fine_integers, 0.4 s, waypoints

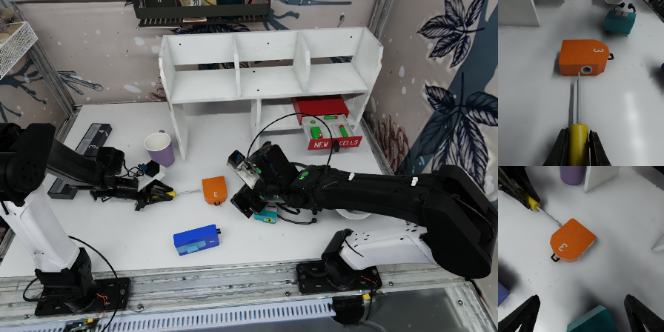R 215 -89 99, 53 48 -70, 74 -66 11, 87. L 272 136 24, 11 -86 -49, -99 -13 1, 19. Camera -227 -69 712, 65 -5 -76, -8 -100 -1
21466,-8925,9873,-24480,-11689,-10924,8680,27181,13613,2407,16972,-14850,9799,1856

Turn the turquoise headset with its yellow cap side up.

21051,-13231,8392,-27568,-6305,-12971,8812,27181,13613,2407,16983,-14842,9801,0
